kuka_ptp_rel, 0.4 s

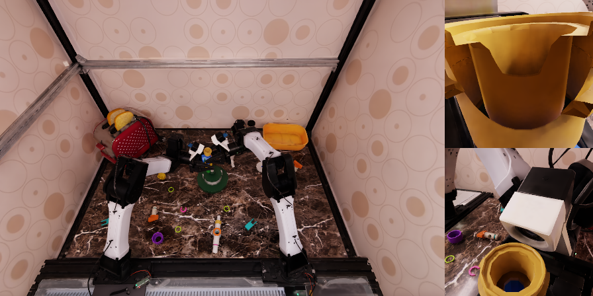R joints 23 134 117 -64 -80 -81, 396 1 188, -28 95 -15, 96 28 -1, 31. L joints -21 128 81 25 83 25, 390 -18 147, -24 -97 -4, -97 24 -3, 34. Camera -131 -52 878, 64 -1 -77, -1 -100 1

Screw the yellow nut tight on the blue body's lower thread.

R: PTP_REL {A1 0.05, A2 -0.84, A3 -1.63, A4 2.66, A5 -0.06, A6 1.89}
R: GRIP(20.5)
L: PTP_REL {A1 -0.06, A2 2.43, A3 -0.78, A4 3.95, A5 -0.10, A6 -2.12}
L: GRIP(67.6)
